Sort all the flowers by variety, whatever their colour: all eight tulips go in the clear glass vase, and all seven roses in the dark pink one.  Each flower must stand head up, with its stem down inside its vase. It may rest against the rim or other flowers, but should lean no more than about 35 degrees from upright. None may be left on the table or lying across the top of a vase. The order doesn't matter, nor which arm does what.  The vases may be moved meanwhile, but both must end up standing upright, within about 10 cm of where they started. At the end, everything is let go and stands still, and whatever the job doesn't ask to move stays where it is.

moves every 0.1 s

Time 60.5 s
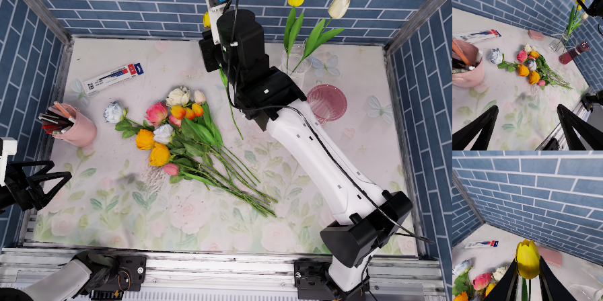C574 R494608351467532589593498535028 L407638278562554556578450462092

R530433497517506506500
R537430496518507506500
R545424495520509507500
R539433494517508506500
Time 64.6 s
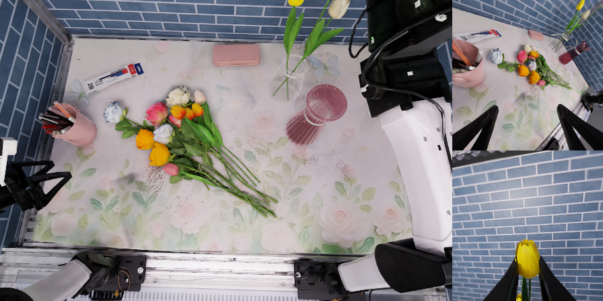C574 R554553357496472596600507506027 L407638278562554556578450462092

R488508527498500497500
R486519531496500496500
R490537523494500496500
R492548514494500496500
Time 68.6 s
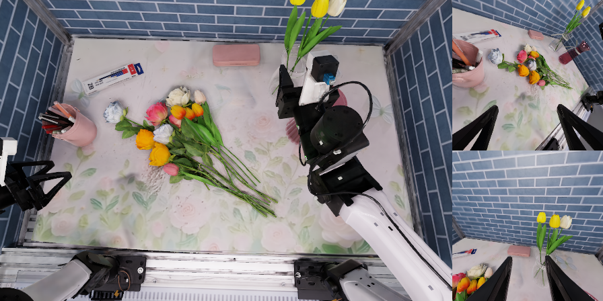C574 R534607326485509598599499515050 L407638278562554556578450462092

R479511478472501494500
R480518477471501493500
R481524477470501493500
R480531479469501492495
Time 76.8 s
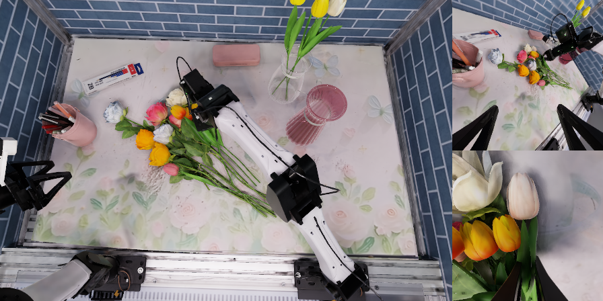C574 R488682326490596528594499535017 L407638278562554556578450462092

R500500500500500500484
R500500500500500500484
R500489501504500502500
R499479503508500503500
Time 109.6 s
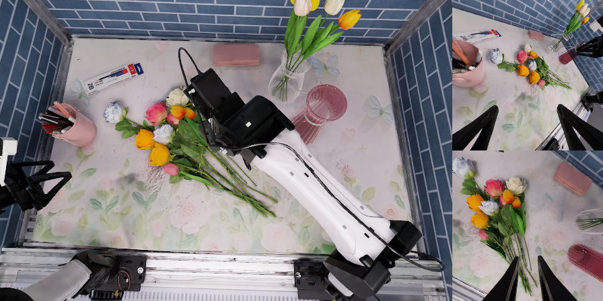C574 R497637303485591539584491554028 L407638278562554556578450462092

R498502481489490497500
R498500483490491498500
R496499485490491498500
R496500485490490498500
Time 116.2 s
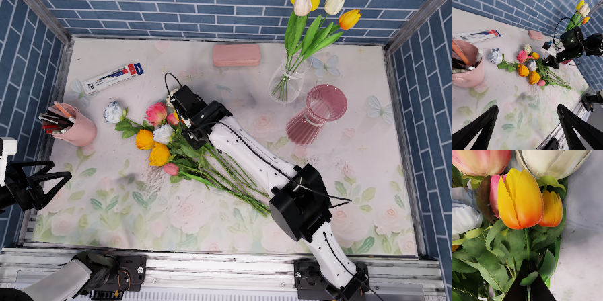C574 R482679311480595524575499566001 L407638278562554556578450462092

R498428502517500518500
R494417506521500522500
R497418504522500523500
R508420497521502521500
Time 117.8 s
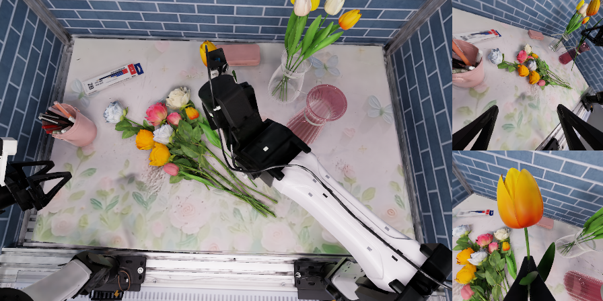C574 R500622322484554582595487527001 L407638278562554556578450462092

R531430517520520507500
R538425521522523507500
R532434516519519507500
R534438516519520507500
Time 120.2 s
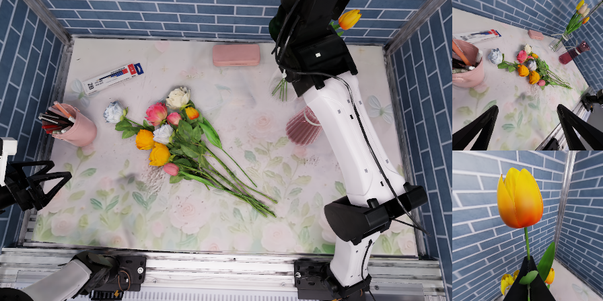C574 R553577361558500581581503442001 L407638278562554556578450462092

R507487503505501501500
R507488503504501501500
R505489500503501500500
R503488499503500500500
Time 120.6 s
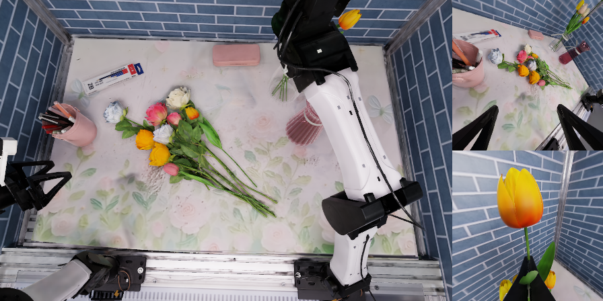C574 R555576362560499580580504441001 L407638278562554556578450462092

R502488497
R501488497
R501488497
R502488497503500500500
R502489497
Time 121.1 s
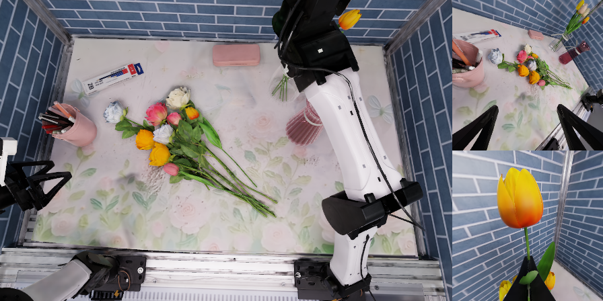C574 R555575362560498580580504441001 L407638278562554556578450462092

R501492497
R501493497
R501494498
R501495498
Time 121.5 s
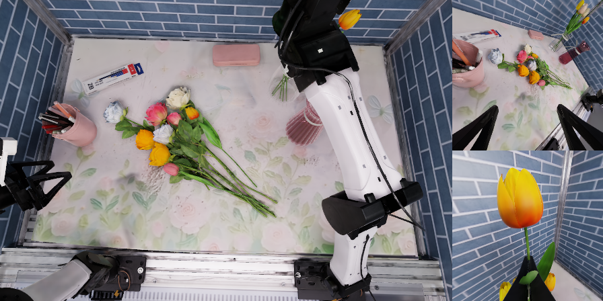C574 R555575362560497580580505441001 L407638278562554556578450462092

R501496498
R501497498
R501497498
R501497498
R501498498
R501498498
R501498498
R501498498
R501498498
R501498498
R501498499
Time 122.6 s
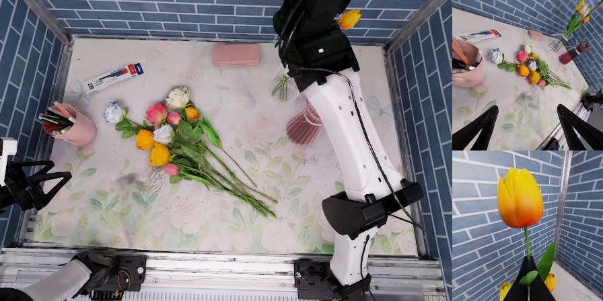C574 R555574362560497580580505441001 L407638278562554556578450462092

hold
hold
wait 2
R500512500
R499525500
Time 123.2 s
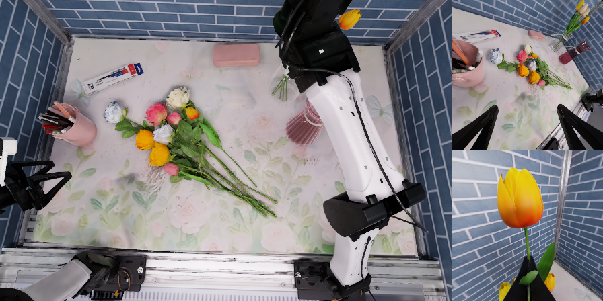C574 R555576361560497580580505440001 L407638278562554556578450462092

R498537499
R498540500
R498525500504500502500
R497522499506500503500
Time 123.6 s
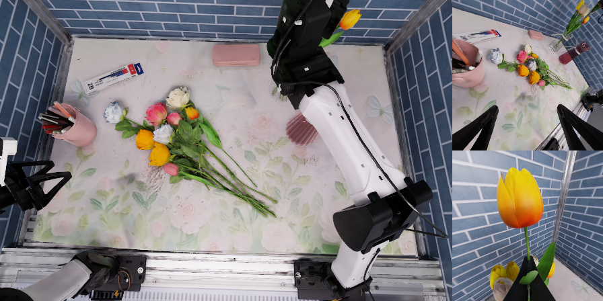C574 R555590361560499580580500440001 L407638278562554556578450462092

R496522497507500503500
R497518496506500503500
R495523496505500503500
R494527496504500503500
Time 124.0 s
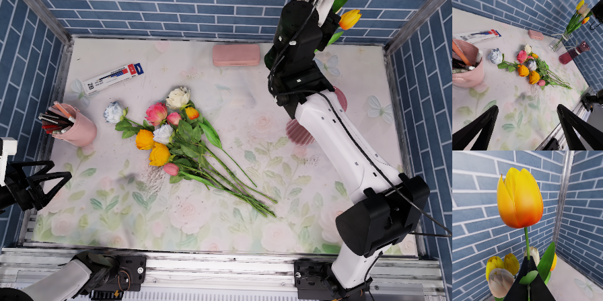C574 R555598360560498580580502440001 L407638278562554556578450462092

R495522496504500502500
R495526495504500502500
R493529494504500502500
R493524495503500502500
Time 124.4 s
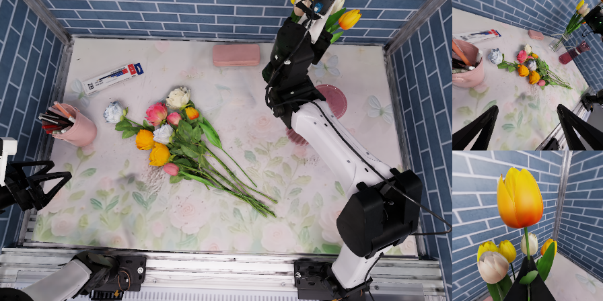C574 R555608359560498580580502440001 L407638278562554556578450462092

R491528495503500502500
R489531495504500502500
R490531495503500502500
R490532497
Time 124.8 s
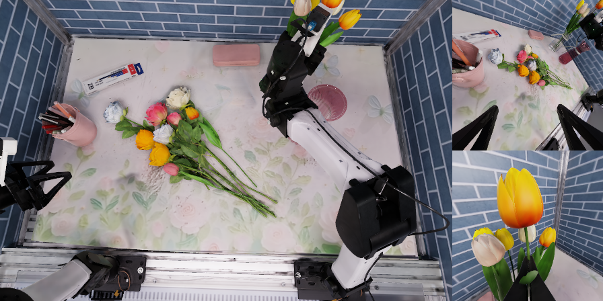C574 R555614357560497580580505440001 L407638278562554556578450462092

R490532499
R490533500
R489535501
R489532502497500499528
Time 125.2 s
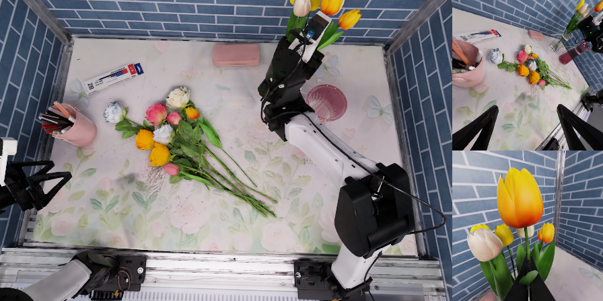C574 R555616356560495580580508440005 L407638278562554556578450462092

R490528503497500499528
R490526503497499499519
R490526503496499499500
R490527503496499498500
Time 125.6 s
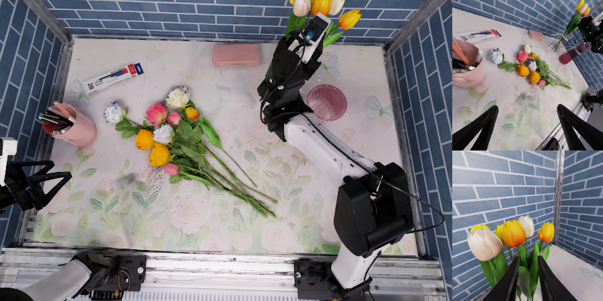C574 R554617356560494580580509440028 L407638278562554556578450462092

R490527503495499498500
R483523490495499498500
R478513477497500499500
R475500466
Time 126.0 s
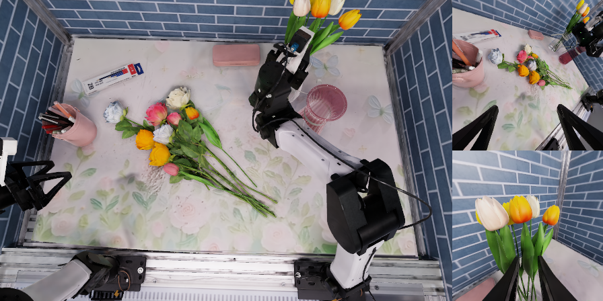C574 R548627353559498581581502441028 L407638278562554556578450462092

R483487472
R487476469501499503500
R490470466498498503500
R488471462496496503500
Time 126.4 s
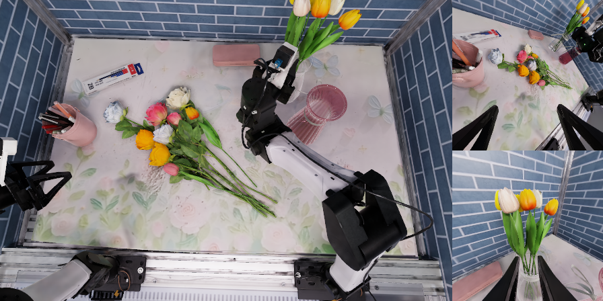C574 R541627344556501583583500444028 L407638278562554556578450462092

R483478462490492502500
R481490464485489501500
R484499468480487499500
R485504470477485498500
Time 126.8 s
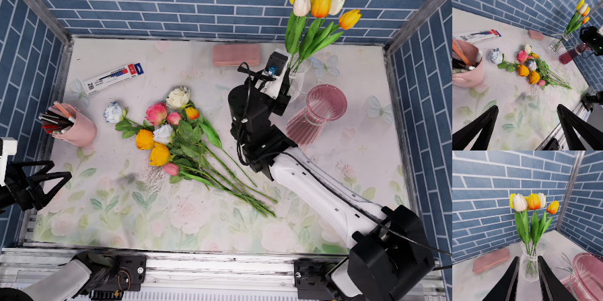C574 R533623334546512588589495454028 L407638278562554556578450462092

R485507471476484498500
R484506472475483498500
R483501472476483500500
R483496472477483501500
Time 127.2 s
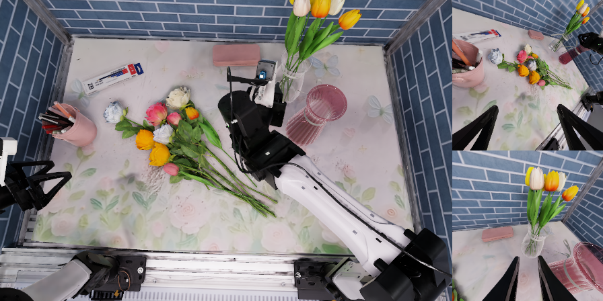C574 R527628327533534588594482472028 L407638278562554556578450462092

R484495471478483501500
R484496470478483501500
R484497470478483501500
R484497470477483501500
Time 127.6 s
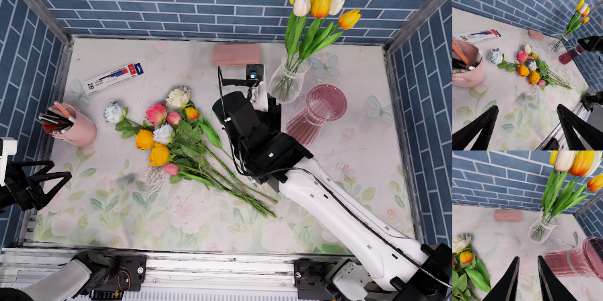C574 R522631321521551584597478489028 L407638278562554556578450462092

R485496470477483501500
R485497469477483501500
R485501469477482500500
R485505468476481499500
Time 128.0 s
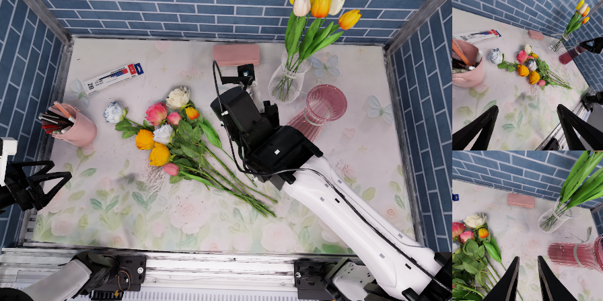C574 R516631313506569572598481511028 L407638278562554556578450462092

R485509469476481498500
R484512470475480497500
R485513469475480496500
R485512469475480497500
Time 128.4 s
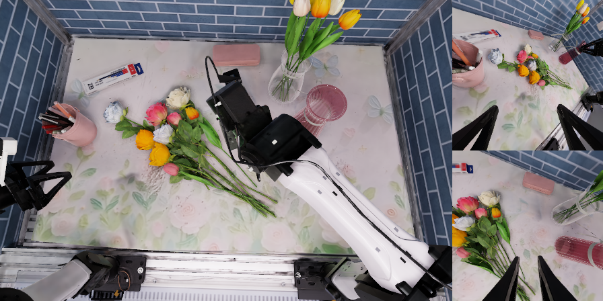C574 R510635306496583555594485531028 L407638278562554556578450462092

R487509469476481497500
R489507471478483498500
R492505474481485498500
R497503479486489499500
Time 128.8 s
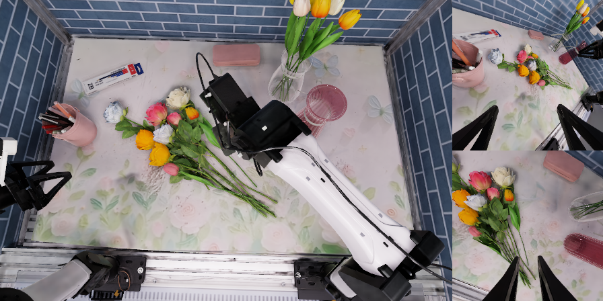C574 R506638300490592537588491546028 L407638278562554556578450462092

R498501482488491499500
R499500484490492499500
R497499487490492499500
R497499486490492499500
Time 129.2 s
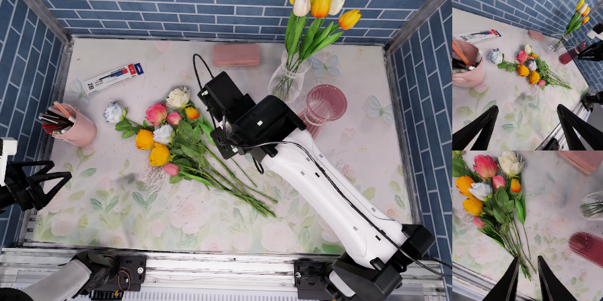C574 R504639297488595528585495552028 L407638278562554556578450462092

R497499486490492499500
R499499486491493499500
R500497488493494500500
R501496491495496500500
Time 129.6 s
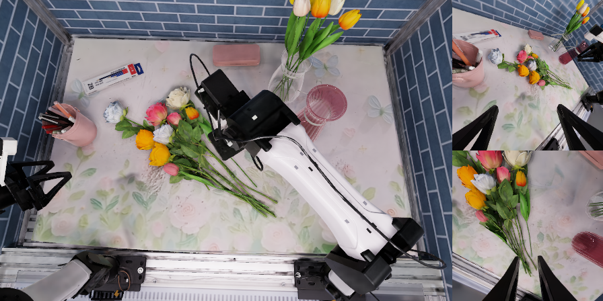C574 R504640295488597522583497556028 L407638278562554556578450462092

R501495493497497500500
R501495495498497500500
R502495495498497500500
R501496496
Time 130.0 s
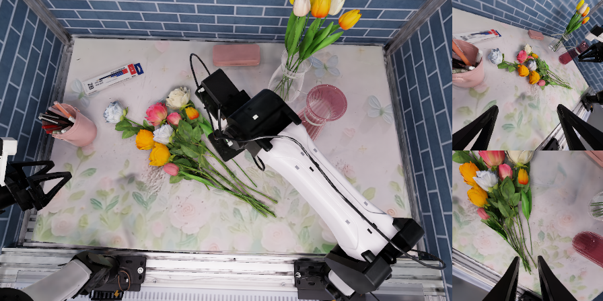C574 R504640294488597520582498558028 L407638278562554556578450462092

R501497497
hold
hold
hold
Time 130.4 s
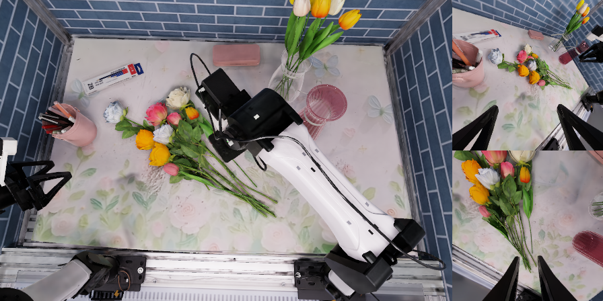C574 R504639293487597519581499559028 L407638278562554556578450462092

hold
hold
R495512508500500500492
R490525515500498500492
R487530519500498500495
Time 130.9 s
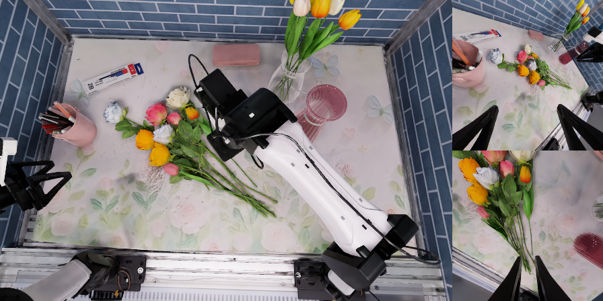C574 R502643295488598518580499560021 L407638278562554556578450462092

R484535522500497500500
R484536523500497500500
R485531523
R485529526502498501500
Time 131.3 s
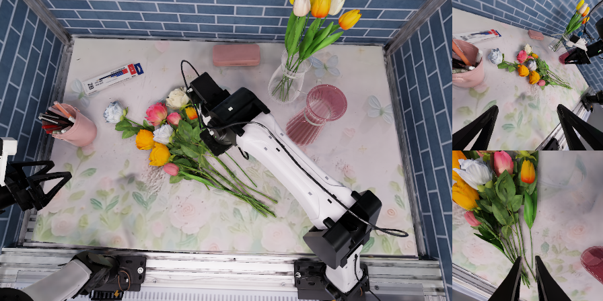C574 R498655300490598515578498562021 L407638278562554556578450462092

R485528527502498502500
R485526526502497502500
R486531525501498502500
R487534524501498501500
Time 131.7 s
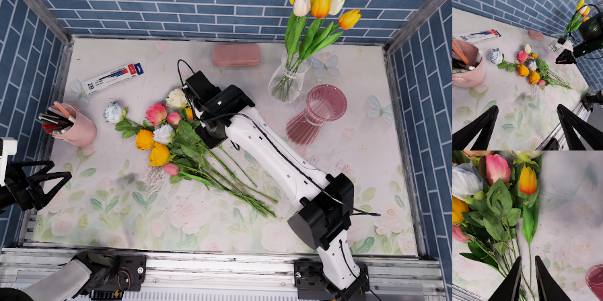C574 R494665307489598515576499564021 L407638278562554556578450462092

R489529520
R492529516
R494527512
R495524511
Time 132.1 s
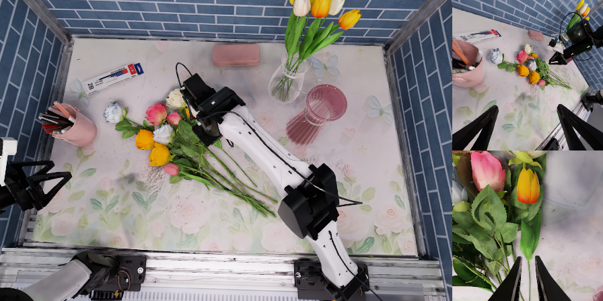C574 R491673311489598515576498565021 L407638278562554556578450462092

R497526508
R500528506
R501524504
R502521503
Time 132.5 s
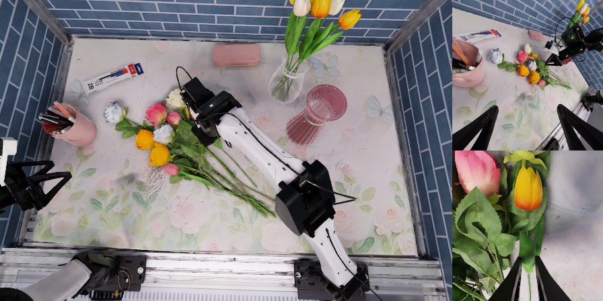C574 R489679313488598516576498565021 L407638278562554556578450462092

R502518503
R502516502
R503516502
R504517501
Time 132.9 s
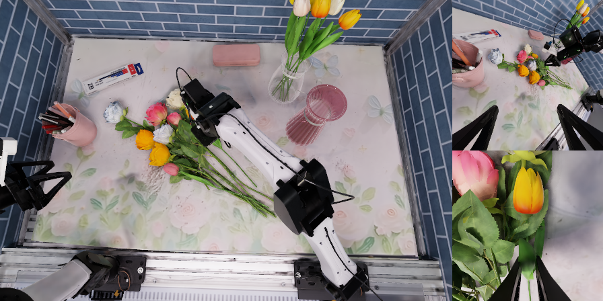C574 R489681313487598517576498565021 L407638278562554556578450462092

R501517500
R499516499
R499514499
R499509500
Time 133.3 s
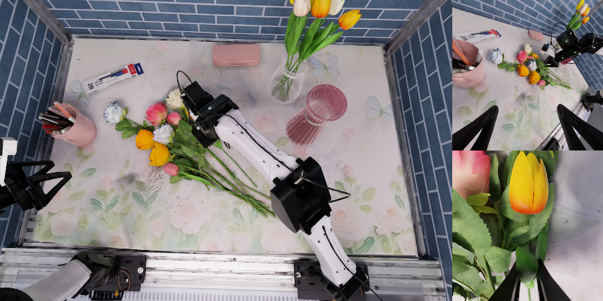C574 R489685313489598516576498566021 L407638278562554556578450462092

R500504501
R499502502
R499502502
R499502502
R499502502
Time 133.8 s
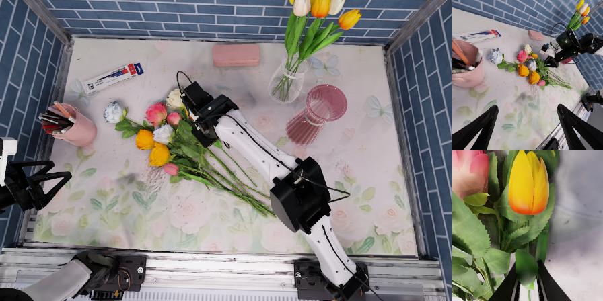C574 R489685313488598516576498566021 L407638278562554556578450462092

R499502501
R500502500
hold
hold
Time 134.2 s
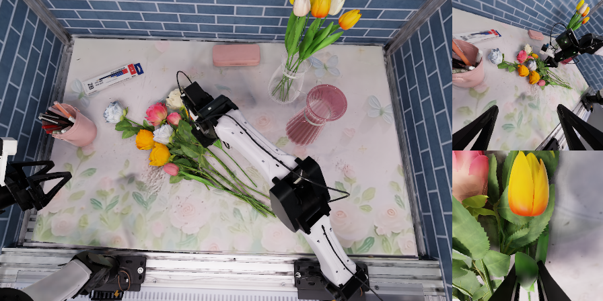C574 R488685314488598516576498565021 L407638278562554556578450462092

hold
hold
hold
R501501499499499500480
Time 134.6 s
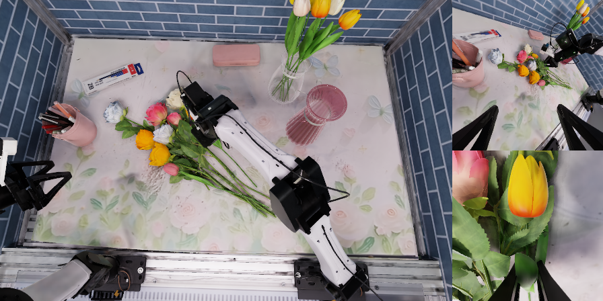C574 R488685314488598516576499565014 L407638278562554556578450462092

R501500499499500500480
R502484499503500503494
R502468499508500506500
R506448499513500512500
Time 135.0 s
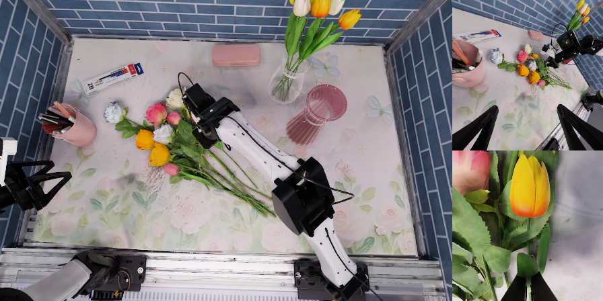C574 R490685312487598517576499565004 L407638278562554556578450462092

R507427503519500517500
R500430510518500517498
R499420516522500520498
R503422514523499520498
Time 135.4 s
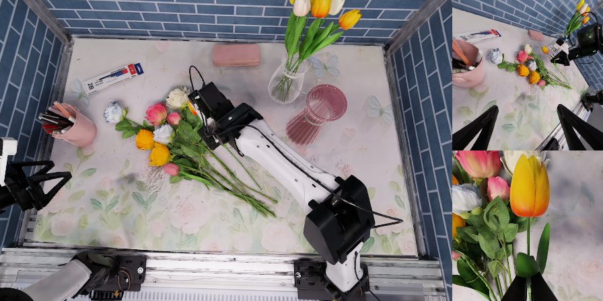C574 R492668311475592530577500564004 L407638278562554556578450462092

R515423507523501518498
R517414509525503518498
R508428513522503515498
R509434518522507511498
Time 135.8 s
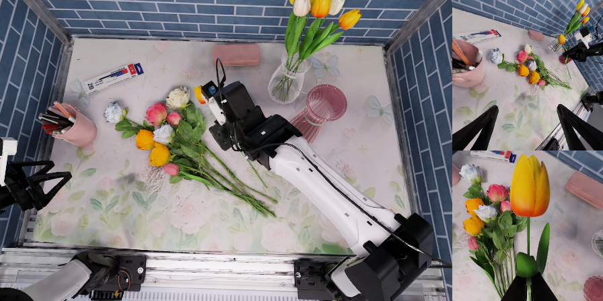C574 R497652310465582545578500562004 L407638278562554556578450462092

R513443520520513507498
R521444520520518505498
R525436521522522505498
R527429522524524505498
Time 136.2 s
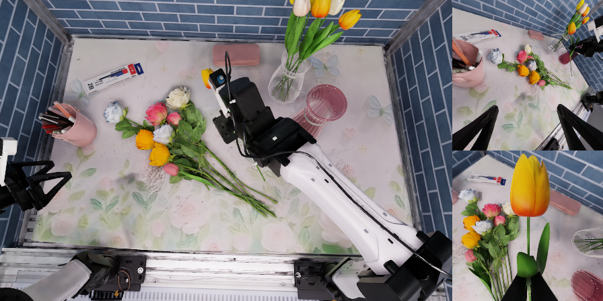C574 R501641315468574559585494553004 L407638278562554556578450462092

R528428523525525506498
R530428523524526506498
R529425523525525506498
R530420523526525506498
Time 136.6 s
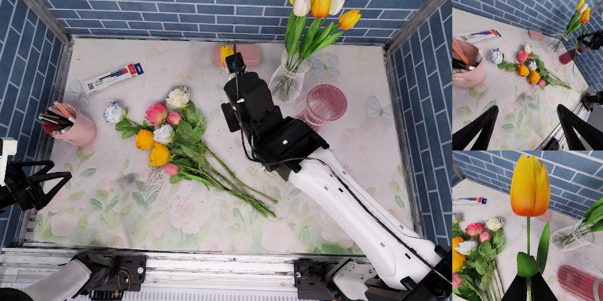C574 R509628322485562577594486529004 L407638278562554556578450462092

R523430517522519506498
R525428515523520507498
R529428516523521507498
R534422519525523507498
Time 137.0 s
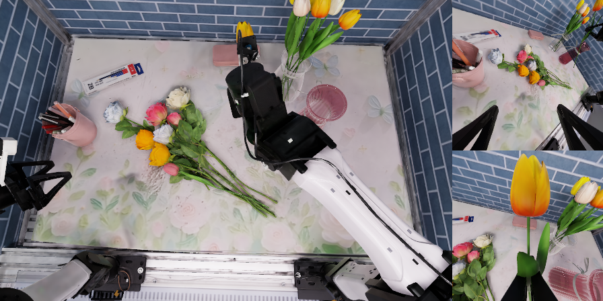C574 R515617327498550586598483512004 L407638278562554556578450462092

R528431515522519507498
R531433515522519507498
R537437518522522506498
R545433523523525506498
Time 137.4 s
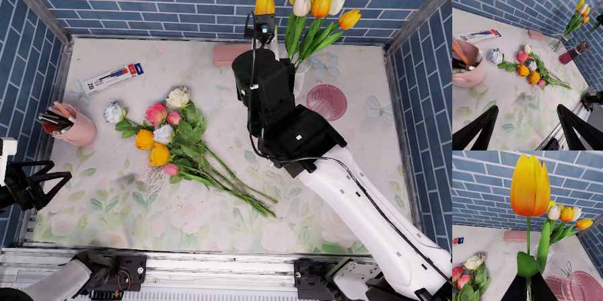C574 R522604332511536592599485494004 L407638278562554556578450462092

R548431526525526506498
R550436527524526505498
R551442527523526504498
R551443527523526503498
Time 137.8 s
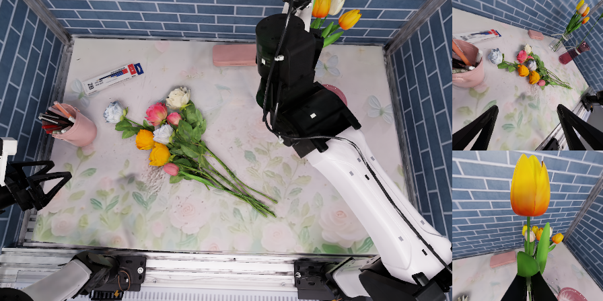C574 R533591340529521593596491473004 L407638278562554556578450462092

R551441526523526503498
R548447524521523503498
R543454520519520503498
R537463514516517503498
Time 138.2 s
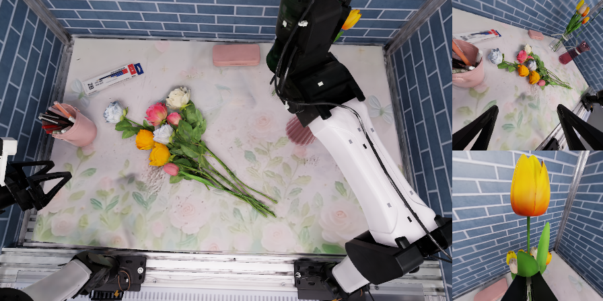C574 R547580351549505587587499451004 L407638278562554556578450462092

R527470508512513502498
R521477506510509502498
R517482506508507501498
R517485506507506501498
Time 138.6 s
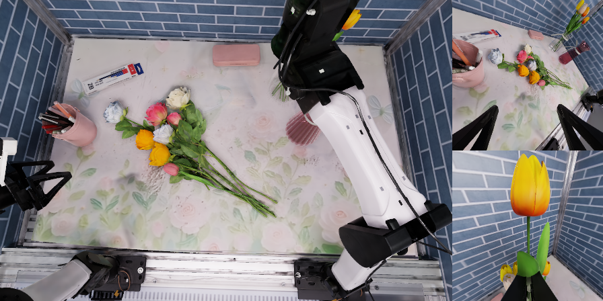C574 R552578355554501584584502446004 L407638278562554556578450462092

R516486506507505501498
R514486504506505502498
R512485503506504502498
R511484503506504502498
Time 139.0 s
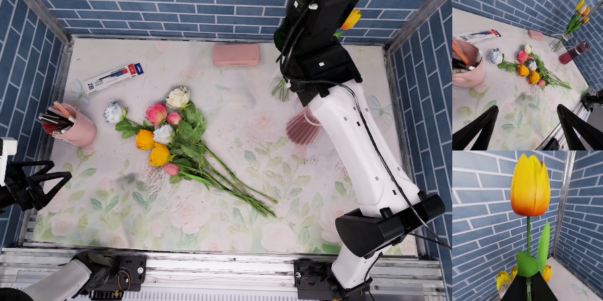C574 R554578358557499582582503443004 L407638278562554556578450462092

R512486503506504501498
R512487502506504501498
R510487500505503501498
R508485498505503501498
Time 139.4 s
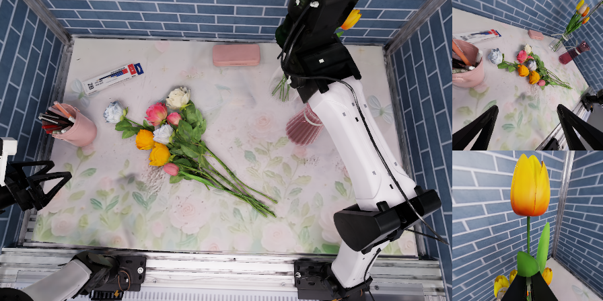C574 R556579360558499582582503442004 L407638278562554556578450462092

R507484496505502501498
R507484496505502501498
R507484496505502501498
R506486496504502501498
